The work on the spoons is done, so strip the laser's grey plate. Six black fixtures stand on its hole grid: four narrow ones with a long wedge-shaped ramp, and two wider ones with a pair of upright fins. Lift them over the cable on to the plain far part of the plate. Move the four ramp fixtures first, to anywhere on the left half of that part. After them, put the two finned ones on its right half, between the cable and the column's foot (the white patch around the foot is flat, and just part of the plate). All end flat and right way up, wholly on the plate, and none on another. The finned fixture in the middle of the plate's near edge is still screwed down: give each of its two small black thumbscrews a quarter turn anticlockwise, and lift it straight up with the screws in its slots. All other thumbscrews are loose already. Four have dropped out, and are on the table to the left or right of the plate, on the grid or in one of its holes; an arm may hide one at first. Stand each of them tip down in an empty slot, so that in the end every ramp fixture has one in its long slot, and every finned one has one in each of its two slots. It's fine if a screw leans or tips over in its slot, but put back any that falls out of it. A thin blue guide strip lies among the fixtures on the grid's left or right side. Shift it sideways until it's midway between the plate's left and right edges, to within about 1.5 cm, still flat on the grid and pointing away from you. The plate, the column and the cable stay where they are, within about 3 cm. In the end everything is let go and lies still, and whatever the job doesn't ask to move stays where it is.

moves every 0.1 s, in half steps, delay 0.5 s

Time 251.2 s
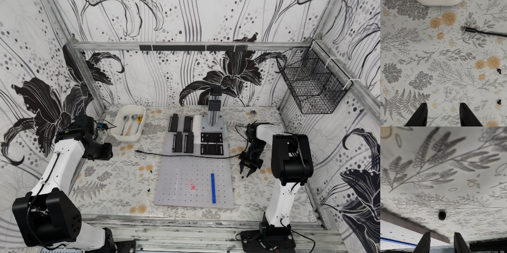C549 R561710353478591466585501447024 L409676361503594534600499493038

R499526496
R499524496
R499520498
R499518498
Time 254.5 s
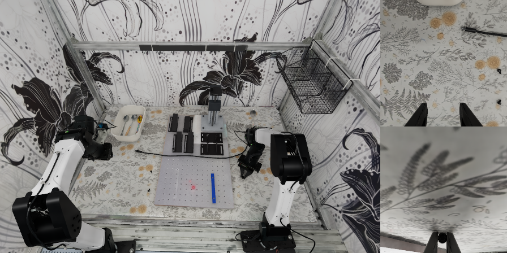C549 R561715353479593471584501445008 L409676361503594534600499493038

R435478544538496476500
R444484545535500479500
R442482552538500480500
R440480557540500482500
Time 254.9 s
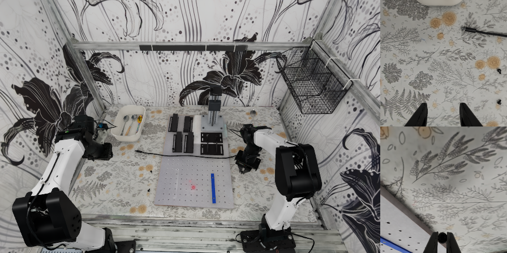C549 R556705356492599492587503451008 L409676361503594534600499493038

R438480558540498482500
R432480564541498483500
R430478567543498483500
R434478566541498485500
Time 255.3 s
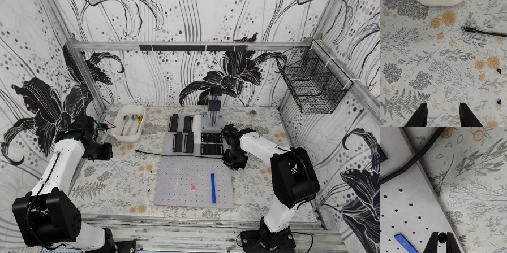C549 R544704360502600507590501456008 L409676361503594534600499493038

R430476565544498487500
R428474566546496486500
R432472564544496487500
R427470564547496488500
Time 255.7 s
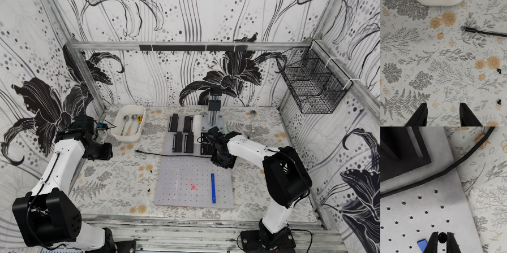C549 R533704365510597523592500461008 L409676361503594534600499493038

R426468566547496490500
R427468564545498490500
R423468563548496492500
R421466564548496492500
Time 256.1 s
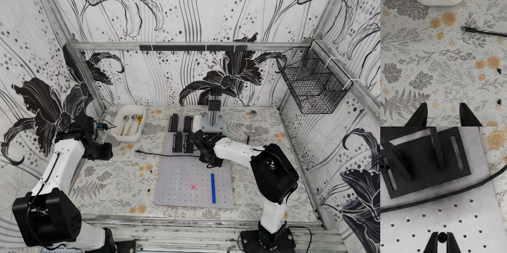C549 R522704371514591540594500467008 L409676361503594534600499493038

R426466560546496492500
R420464562548494492500
R422464561548494492500
R429464557544494493500
